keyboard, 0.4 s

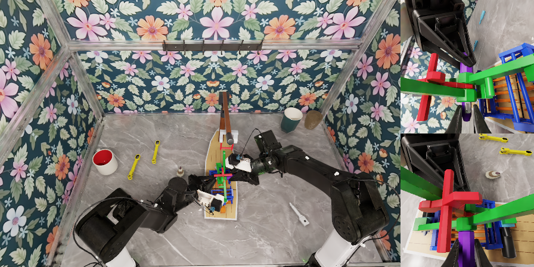R 120 779 422, -76 65 0, -2 -2 100, 17. L 46 781 409, 77 22 61, 1 94 -35, 15. Camera 900, 0 78 63, 100 0 0

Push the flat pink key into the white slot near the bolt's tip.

R> r1 x14 L> a31 s12 k5 q3 l1 x1
